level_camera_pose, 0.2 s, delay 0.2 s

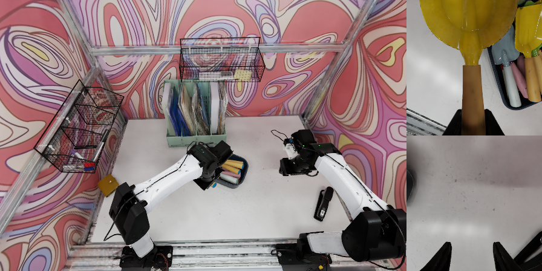R 349 729 395, -2 96 26, 100 0 8, 49. L 6 716 347, 3 98 21, 69 -17 70, 23. Camera 872, -1 78 63, 100 2 0
R587682349498596526600500508049 L502679337503598521569483570023

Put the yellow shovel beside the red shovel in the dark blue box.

R590682348499596529600500502050 L517678348508596525555474579008
